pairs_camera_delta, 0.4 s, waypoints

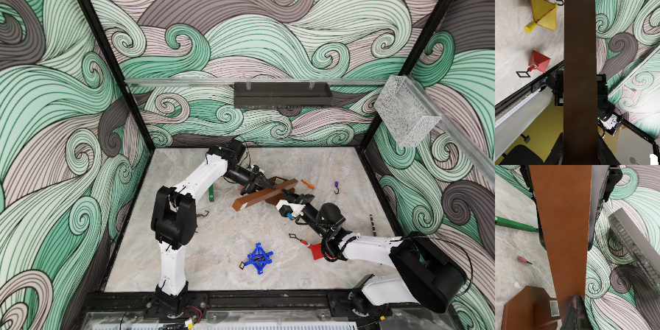R 135 96 809, -63 -60 50, 45 -80 -40, 0. L 78 90 774, 88 47 5, 45 -80 -40, 28. Camera 876, 1 -65 -76

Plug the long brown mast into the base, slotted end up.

R: position x=-12 y=-2 z=-7 rotation rx=+1.1 ry=-1.3 rz=-2.3 grip=+40 | L: position x=+11 y=+11 z=-15 rotation rx=-3.0 ry=+3.7 rz=+0.4 grip=-28
